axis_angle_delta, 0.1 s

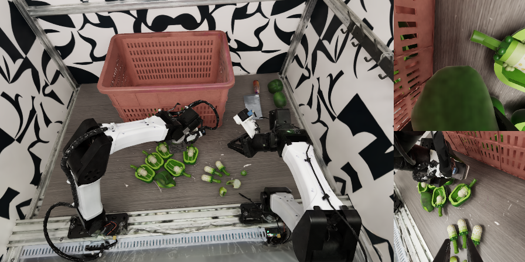R 202 -188 180, 35 73 -58, 64 -64 -42, 19. L 301 23 83, 47 10 -88, -87 -15 -48, 68. Camera -186 -45 841, 57 -3 -82, -7 -100 -2

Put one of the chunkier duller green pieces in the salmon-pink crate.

right position: 0.0 0.0 0.0; gripper: 1.8
left position: -0.5 0.6 7.1; rotation: -0.58 -0.63 0.51 7.9; gripper: 6.6
